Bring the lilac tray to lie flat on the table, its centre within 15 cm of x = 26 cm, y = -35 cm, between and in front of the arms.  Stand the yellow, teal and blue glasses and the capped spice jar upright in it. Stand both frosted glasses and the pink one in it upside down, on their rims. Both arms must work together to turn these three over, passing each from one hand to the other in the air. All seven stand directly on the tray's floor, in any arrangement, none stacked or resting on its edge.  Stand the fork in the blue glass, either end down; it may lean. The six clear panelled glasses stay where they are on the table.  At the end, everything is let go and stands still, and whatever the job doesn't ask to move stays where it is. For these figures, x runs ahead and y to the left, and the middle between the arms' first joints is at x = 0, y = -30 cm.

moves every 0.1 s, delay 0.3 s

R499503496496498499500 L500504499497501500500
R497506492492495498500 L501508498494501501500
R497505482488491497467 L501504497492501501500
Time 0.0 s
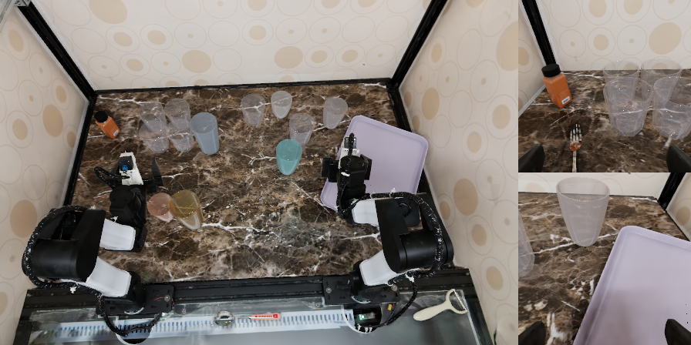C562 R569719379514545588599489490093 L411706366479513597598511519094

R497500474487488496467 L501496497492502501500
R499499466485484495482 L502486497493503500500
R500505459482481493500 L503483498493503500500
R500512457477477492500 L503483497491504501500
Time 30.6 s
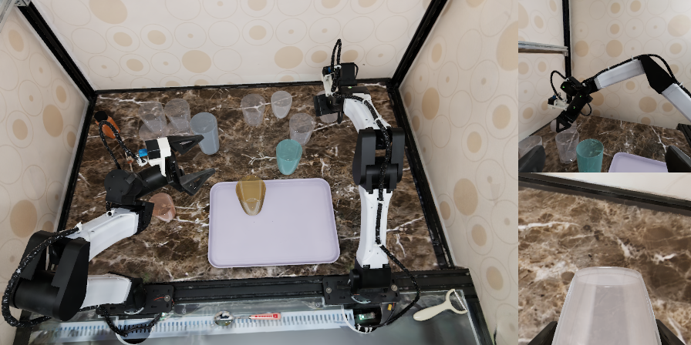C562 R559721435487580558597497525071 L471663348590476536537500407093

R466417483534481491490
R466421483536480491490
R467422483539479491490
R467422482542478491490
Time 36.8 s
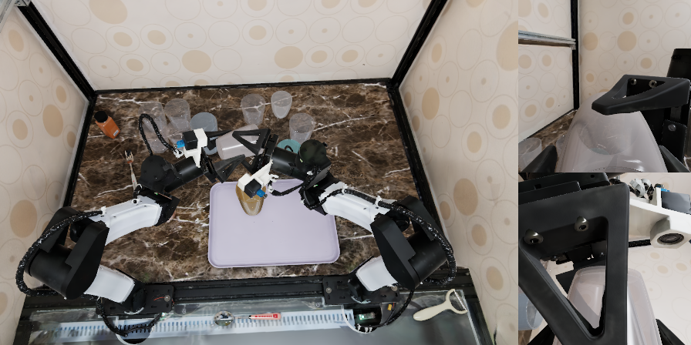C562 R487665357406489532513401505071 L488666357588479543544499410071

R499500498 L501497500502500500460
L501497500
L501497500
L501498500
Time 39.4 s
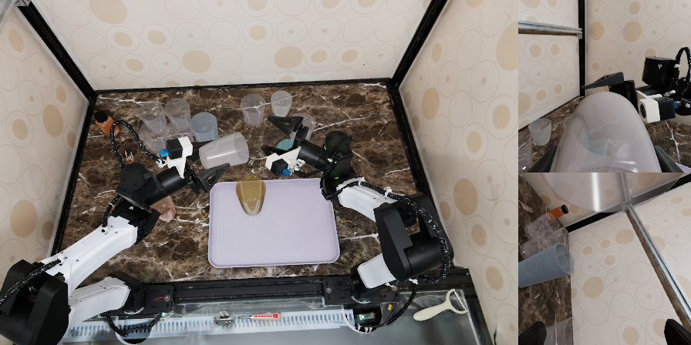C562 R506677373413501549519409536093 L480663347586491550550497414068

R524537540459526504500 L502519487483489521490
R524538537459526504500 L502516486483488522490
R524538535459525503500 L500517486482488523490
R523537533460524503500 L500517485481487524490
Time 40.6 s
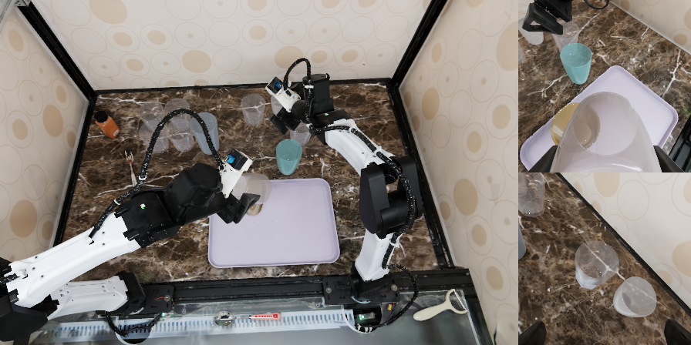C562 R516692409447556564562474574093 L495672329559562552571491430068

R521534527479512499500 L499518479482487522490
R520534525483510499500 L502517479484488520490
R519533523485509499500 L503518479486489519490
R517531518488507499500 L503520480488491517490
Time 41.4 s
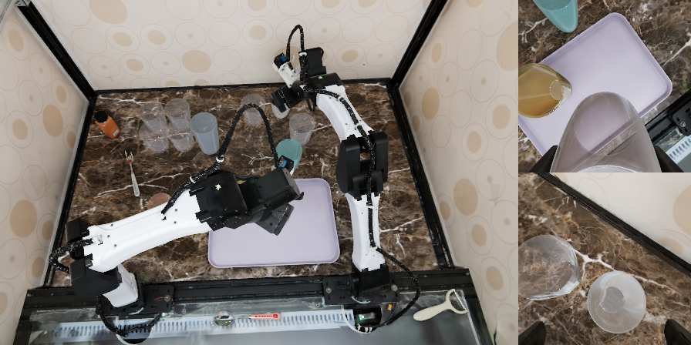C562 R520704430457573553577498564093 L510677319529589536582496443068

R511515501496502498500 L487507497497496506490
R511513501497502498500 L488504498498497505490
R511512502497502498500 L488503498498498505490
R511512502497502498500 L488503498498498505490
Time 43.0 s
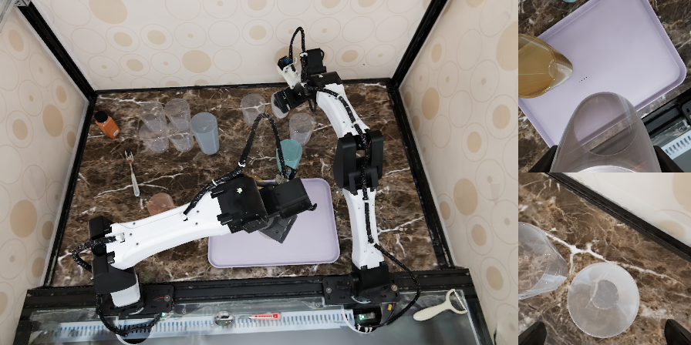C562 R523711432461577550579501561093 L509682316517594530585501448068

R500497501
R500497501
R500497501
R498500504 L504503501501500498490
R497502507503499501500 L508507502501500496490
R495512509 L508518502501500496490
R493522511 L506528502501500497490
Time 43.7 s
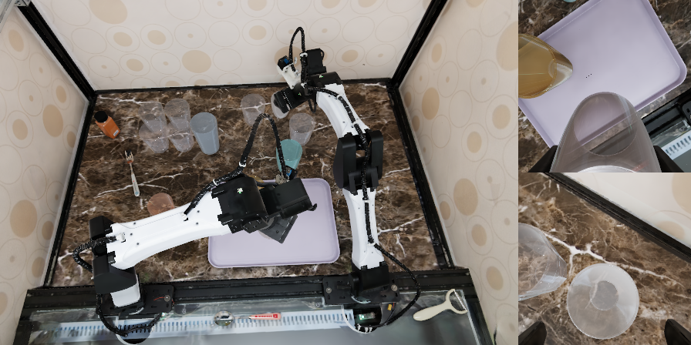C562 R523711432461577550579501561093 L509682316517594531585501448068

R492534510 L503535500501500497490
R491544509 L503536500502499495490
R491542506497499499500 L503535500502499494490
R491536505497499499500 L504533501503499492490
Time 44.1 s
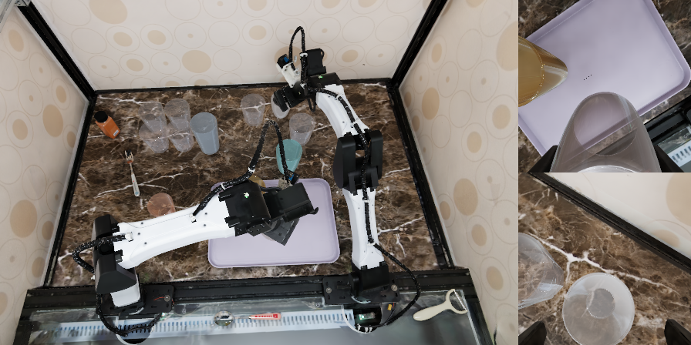C562 R523711435460574553579499561093 L510690316517594530585502448068

R492525504 L505531501503499492490
R494515505 L504532500502499493490
R495504506 L504528499502499494490
R495499506 L503528499502499495490
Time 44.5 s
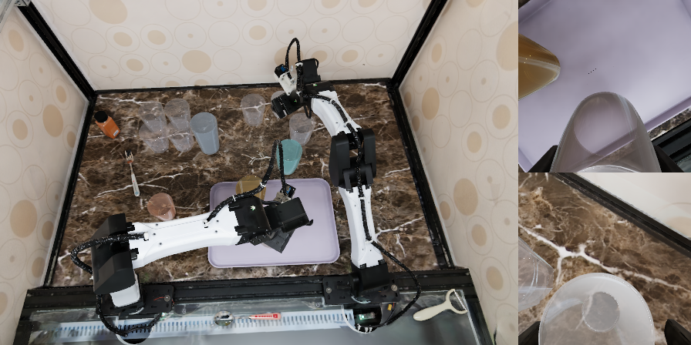C562 R521723436460577550579500562093 L509707316515594530585503448068

R496500505 L501524498501500496490
R496500504 L500523498501500498490
R496500504 L499519498
R496501503 L499517498
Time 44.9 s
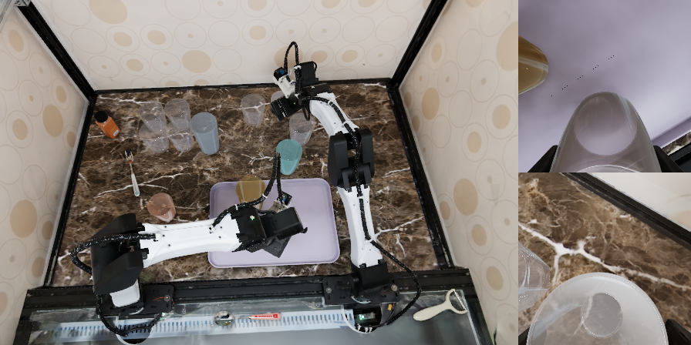C562 R521726436460577550579500562093 L508718316517594531586502448068

R497502502500500501460 L497512497
R499503500499500500460 L497508497
R500502500499500500460 L497506497
R502502499499500500460 L497506497
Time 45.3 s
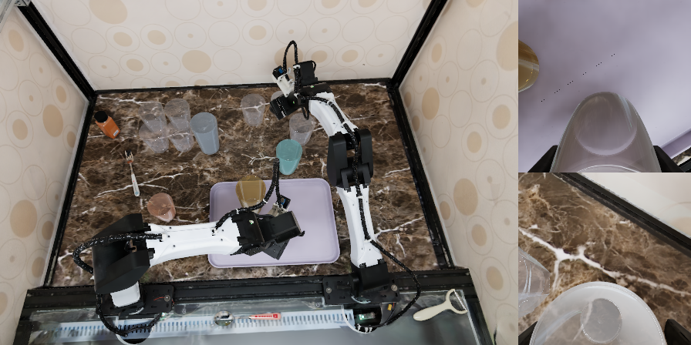C562 R520725437460576551578500562084 L509722316519593532586500448068

R502502498499500500460 L496506497
R502502498499500500460 L496505497
R502504496498500500490 L497503499
R502505494496500500490 L497503499
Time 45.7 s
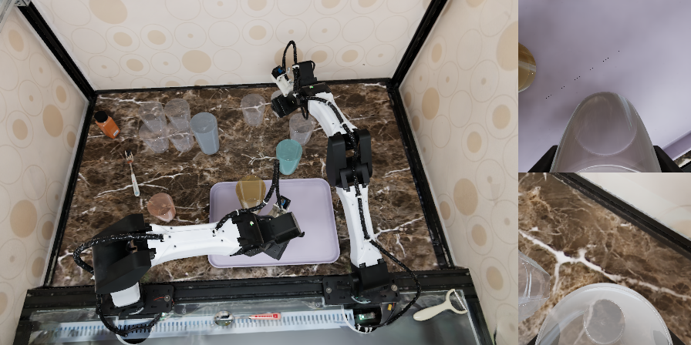C562 R519725438460576551578499562071 L509723316519593532586500448068

R502498492496500499490 L497503499499499501526
R502491491495500499490 L497502499499499501526
R502478493496501500490 L495503499498500503523
R501466497499501501490 L495501499498500503500
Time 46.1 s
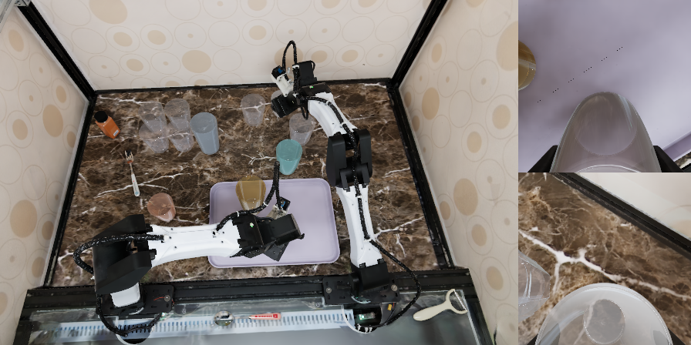C562 R519725438460576551578499562071 L509723315519593533586501448069

R501460500501503504490 L493494497498500504500
R501460499501504506490 L492485495498500504500
R502456496501507509490 L495470494499500501500
R502444495502508511490 L500455494
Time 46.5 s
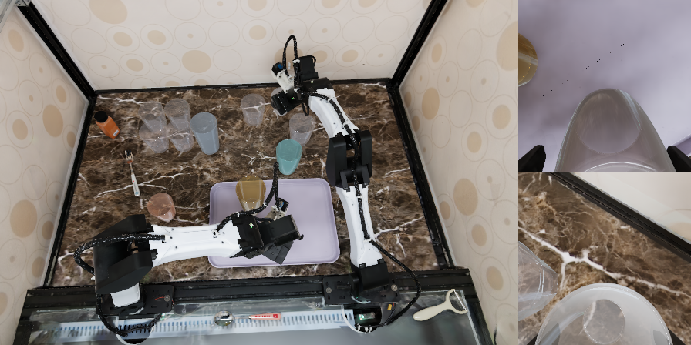C562 R519719437460577550579500562071 L507725315517593532586502449092

R503428490505510515490 L504448495502501495500
R504415485507511519490 L505446496503502493500
R506411479508512522490 L502447497505503492500
R507410481510513525490 L500445499507505490500
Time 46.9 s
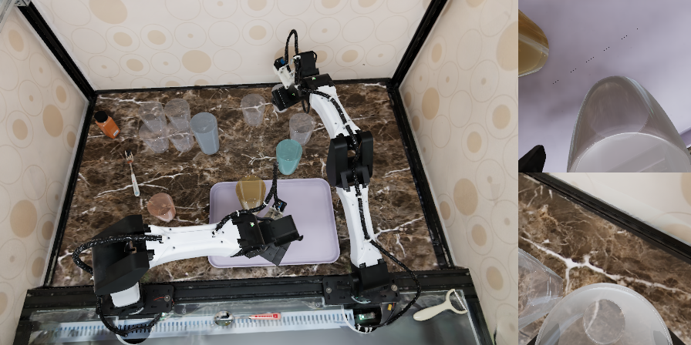C562 R520716437460576551582506556071 L505721313512595530586505449092

R506420479510513527490 L499437503510507485500
R504429477508513529490 L499430507514510481500
R501436473507512531490 L493431512517512477500
R499437472508511533490 L489438516519513476500
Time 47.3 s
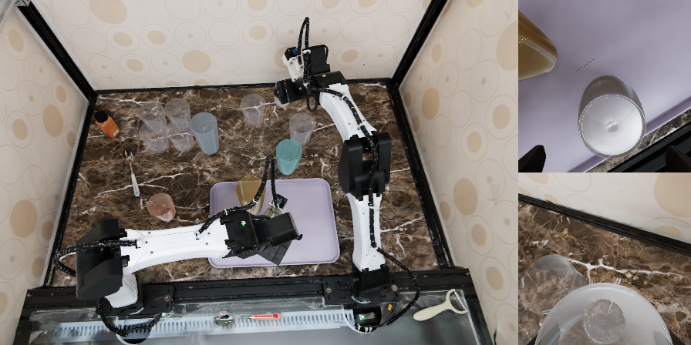C562 R522699429455569556587520545071 L505709312519592533585501448092

R497438469508510536490 L488447519521514474500
R496437468508509537490 L491448523522514472500
R493438467508507539490 L495450522523516470500
R491440465507506541490 L499448519523518469500
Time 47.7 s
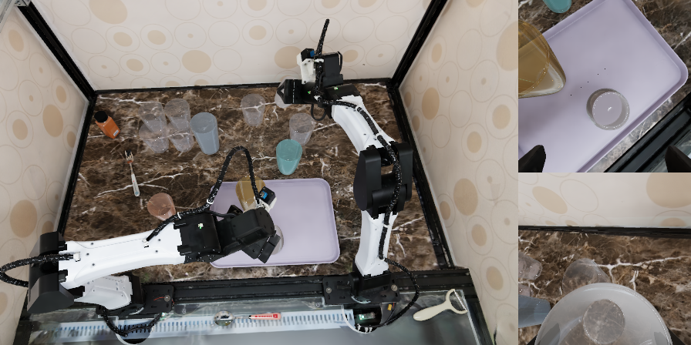C562 R524690419448559562585542531071 L501693313540581542579493439092

R488444463506503542490 L500448517524519468500
R485446461505501542490 L499447516525519467500
R480448459503497542490 L498446515526519467500
R477449456502494542490 L497445514527519467500
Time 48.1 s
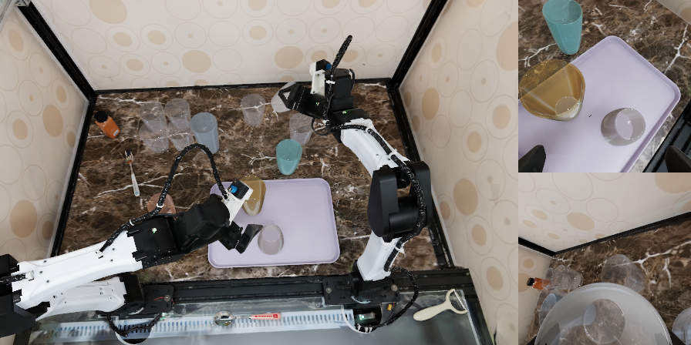C562 R523683408439543567569570519071 L492687320560562551571489430092

R469451452501490541490 L497443512527519468500
R465453448500487539490 L496442510528519470500
R461456444498483536490 L495442508528518472500
R459457440498481534490 L493442507529517473500
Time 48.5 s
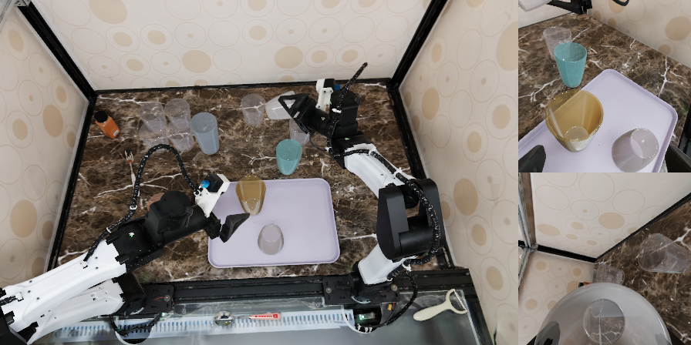C562 R519680396429524566539591510071 L486684327575538553562486423092

R458459437498480528490 L492445506528517476500
R459462435499479524490 L490449506527516478500
R466463442501481519490 L488450507525515480500
R473467449503484515490 L487453507523514482500
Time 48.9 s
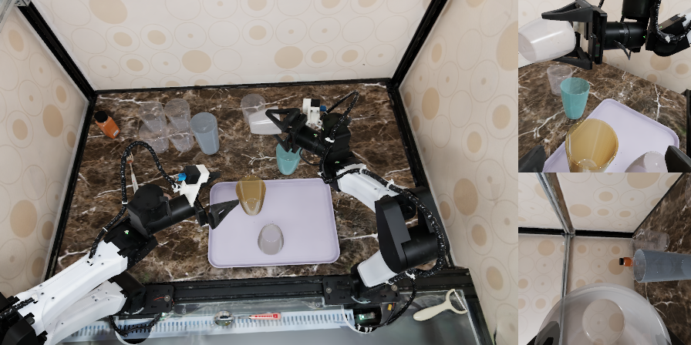C562 R507677380416507554508600500071 L481679335585514552553486416092

R482473463504489511490 L486456509521512485500
R488478472505492508490 L486459510520510487500
R496479482506496506490 L489460511518508490500
R501481488506498505490 L493458512518507491500
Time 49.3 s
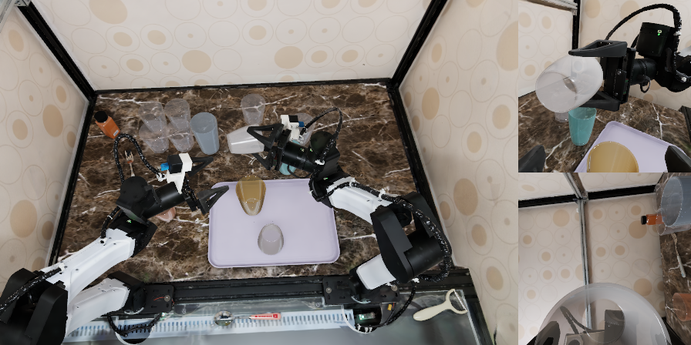C562 R494673364407497537493599491071 L476675343588496547546489412092

R503483490506499504490 L499458508518506493500
R503484490506499504490 L503463504516506494500
R503484491507499503490 L503470498514505496500
R503484491507499503490 L501474496512504497500
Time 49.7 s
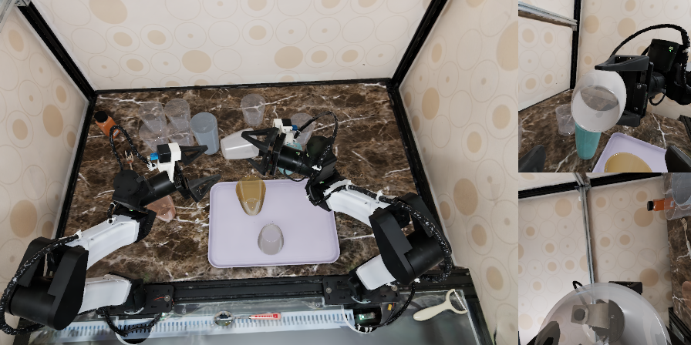C562 R492672361406494534490599490071 L472672349589486543542489410092

R502485492506499503490 L500476495511503498500
R502488494505499502490 L500477496511503498500
R501495497503500501490 L500478496510502498500
R500500499 L500478496510502498500
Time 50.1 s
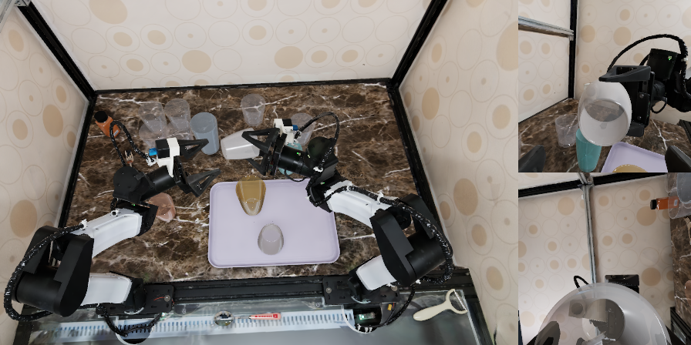C562 R492670360406492533489599492071 L473670351590482541540492409092

R500503500 L500482497508502499500
R499502501 L500487498506501499500
R500502501 L499493498504500500500
L499497499
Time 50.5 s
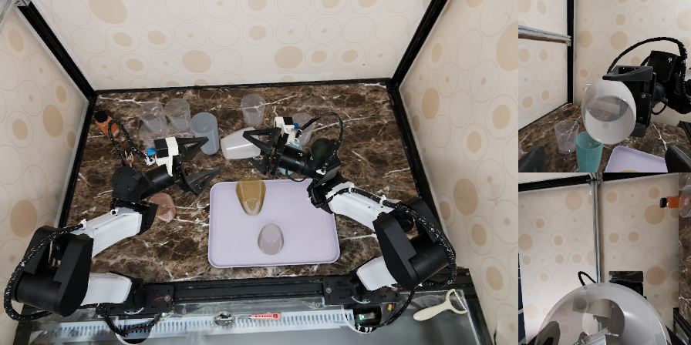C562 R492667359406489532486599495071 L473667350590480538538496408092

R500501502 L499498499
R500502501
hold
L499502501
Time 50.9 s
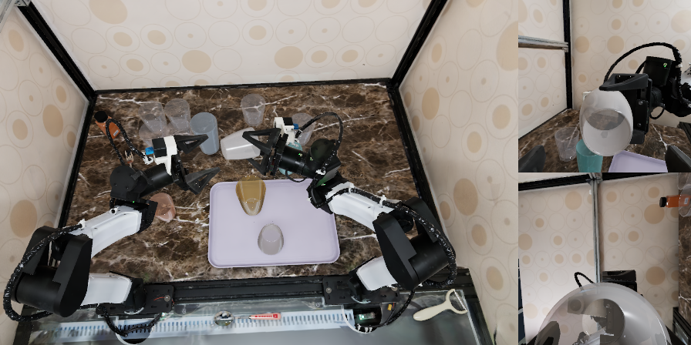C562 R492667358406489532487599495071 L473664350590478537537499407092

L500503502
L500503502
L500503501
L500502501
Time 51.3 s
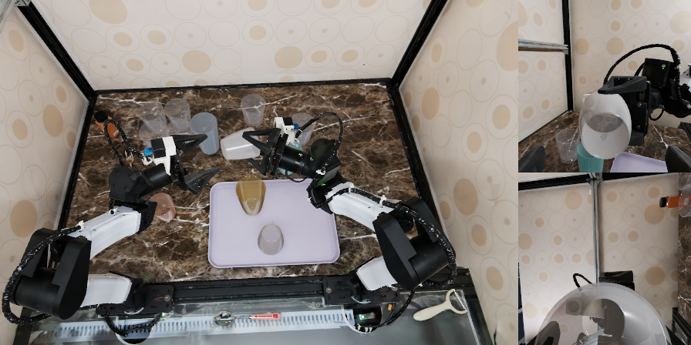C562 R492667358406489532487599496071 L473663350590477537538501407092

L500502501
hold
hold
hold
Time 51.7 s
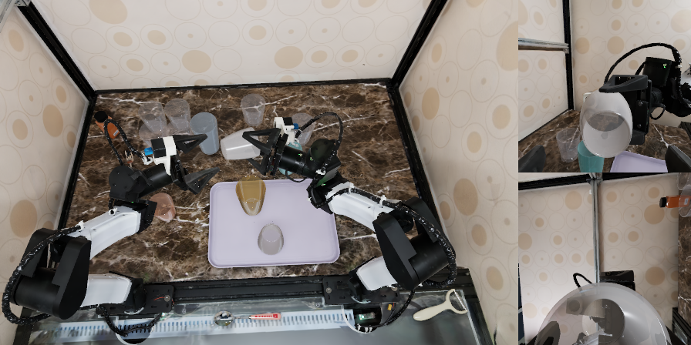C562 R492667358406489532487599496071 L473664350590478537538500407092

L504501504500499499500
R500501501 L507501507500497499500
L517502510500497499500
L526502512501497499500
L533504513
L533506514499498499500
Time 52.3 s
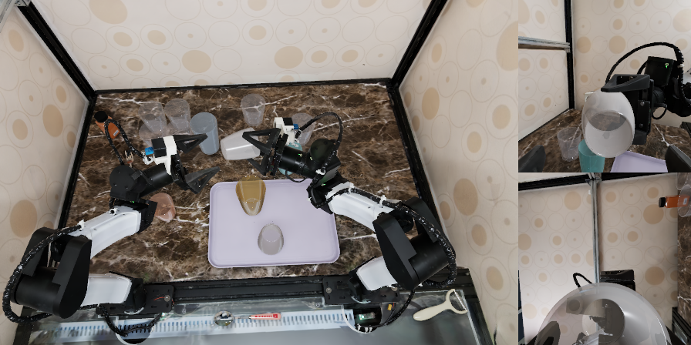C562 R492668358406489532487599495071 L474664351590478538539500408092

L528505513499497499500
L523504511
L517502509
L514502507500498499500
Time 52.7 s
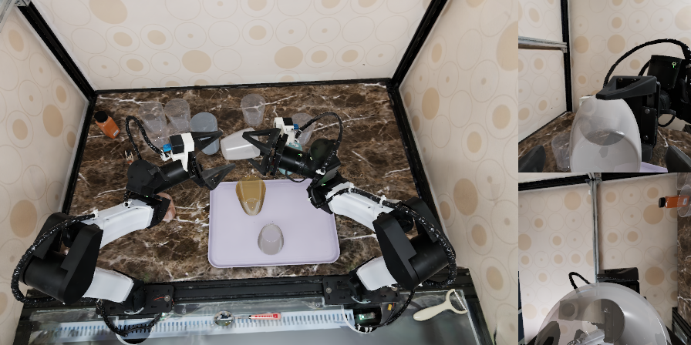C562 R492668358406489532487599495071 L483665353590477537538500408092

L510502505
L507502503
L504501502500500499460
L504500502500500499460
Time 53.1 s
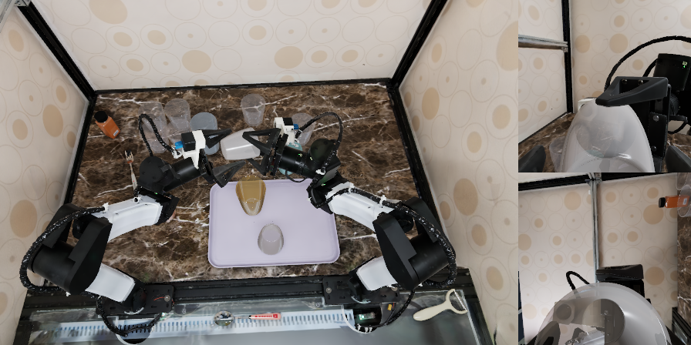C562 R492668358406489532487599495071 L488666356590477538539500408092

L504501501500500499460
L504500502500500499460
L503500502500500499460
L503500501500500499460
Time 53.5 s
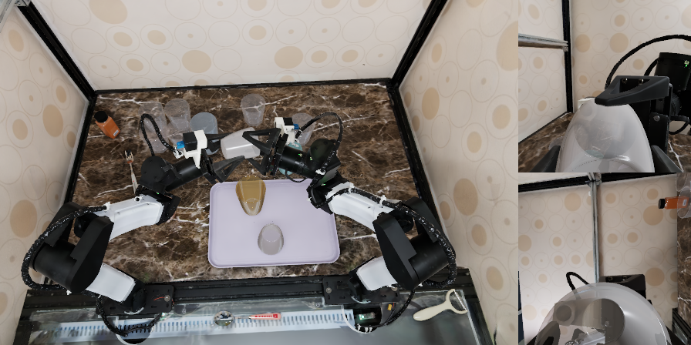C562 R492668359406489533487599495071 L488666356589477538539500408066

R499499499 L502500500
R498499498
R498499498
R498499498
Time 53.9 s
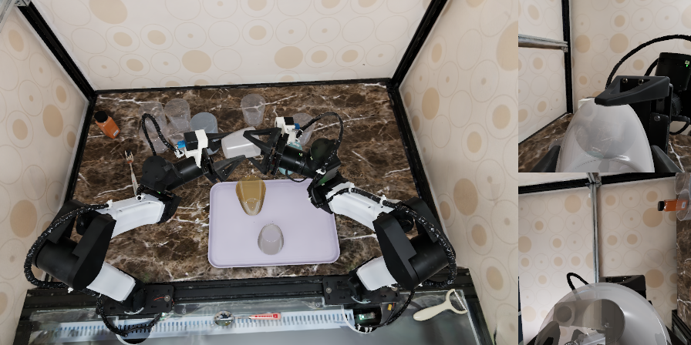C562 R493668359406489534487599496071 L489666356589477538539500408066

R498499498500498500523
R498499498500498500523
R498499498500498500521
L498498501
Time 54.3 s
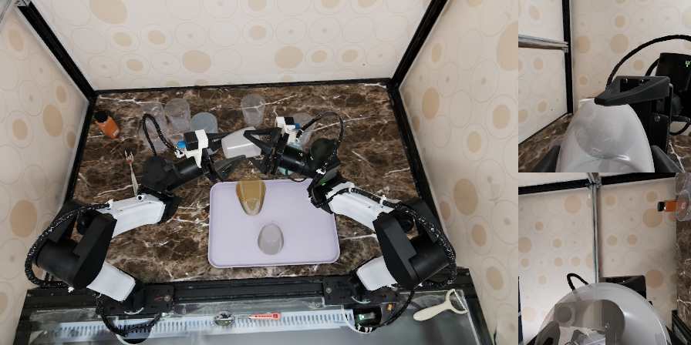C562 R493668359406489534487599495072 L489666356589476538540500408066

R502499504 L497498501
R502498504 L497498500
R502498502 L498499498
R500498500501499501500 L499499497500502501490
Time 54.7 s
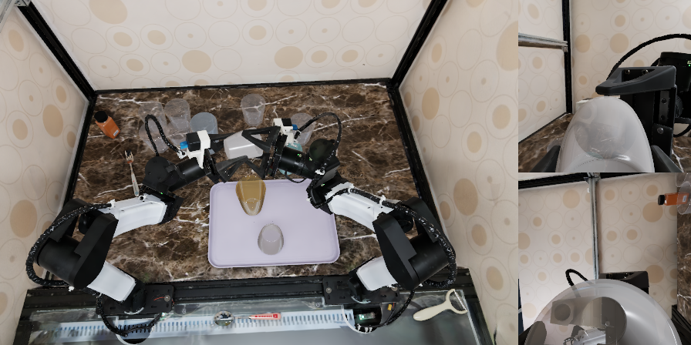C562 R492668358405490531487599495093 L490667356589476539540499408066

R508499500 L492499495
R515501500501500500500 L486499493
R521504502502501498500 L481501491499502502490
R523508502502502497500 L480504488498502504490
R514515505504501493500 L481509485496503507490
R504520511505500489500 L483513484494503509490
R491525518508499484500 L482515481493503512490
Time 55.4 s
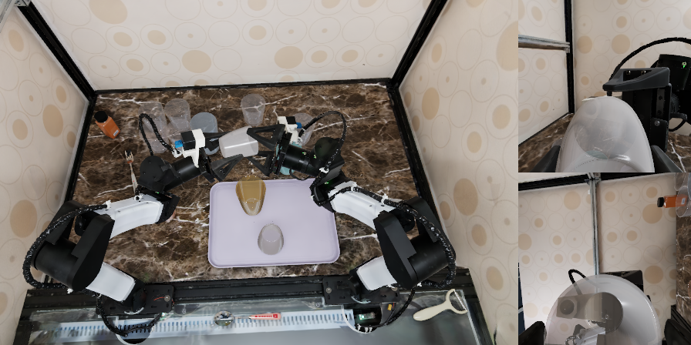C562 R495669360406490531488599495093 L486666356589477539540500408066

R483529526509498479500 L482518479493503514490
R480528527512498475500 L483519477493503516490
R481527524513497473500 L486523477493504517490
R482526518514497471500 L490527477492504518490
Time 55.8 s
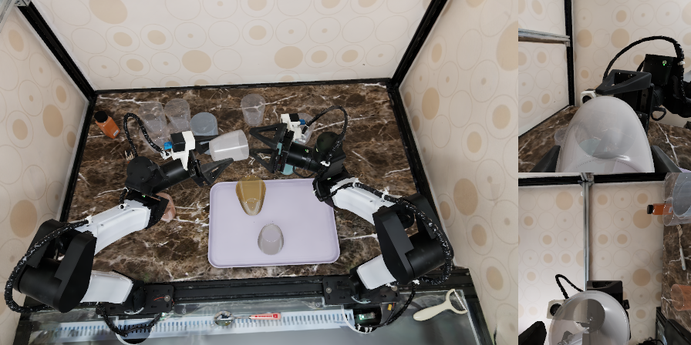C562 R496672364405496531496600501093 L481665353590483540540499408066

R484529516514497469500 L492529478491504518490
R486531515515498467500 L494526479491504519490
R488532515515498466500 L495520480493504518490
R490533516516498464500 L495516481494504519490
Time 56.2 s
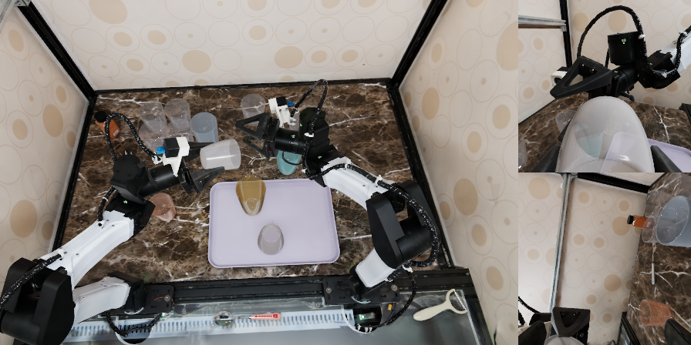C562 R489675372405512528517597518093 L477666347592496539540501408066

R491532516517498462500 L496517480494504519490
R492532516518498461500 L496519479493504521490
R493531516518498460500 L495520478492503522490
R493531517518498459500 L495520475491503524490
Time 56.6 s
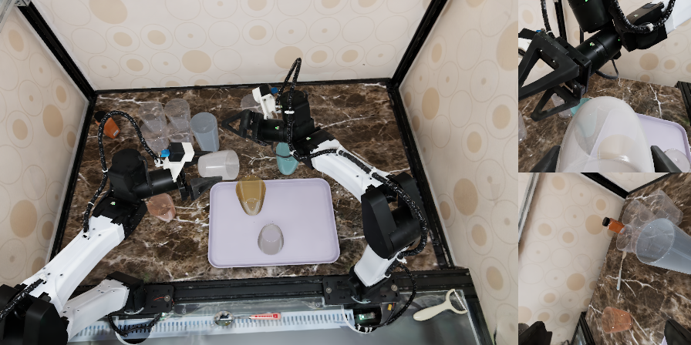C562 R483677378410531530541583537093 L475669343592513538538502408066

R493531519518498459500 L494521474491503526490
R490530520518497460500 L494521473491503528490
R489531520517497461500 L493523472490503531490
R486531521515498466500 L493525472488503533490
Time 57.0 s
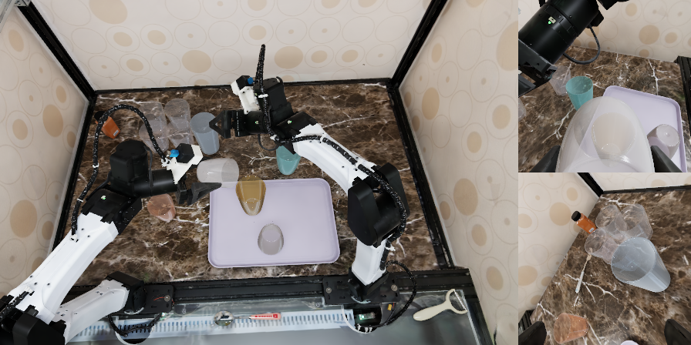C562 R477680384422551537562556555093 L475671339588533535536503407066

R485530521513498470500 L491527471487503536490
R488529520510499476500 L491527468487502537490
R491526519507500481500 L491526466487502537490
R497524512504501485500 L494526465489503535490
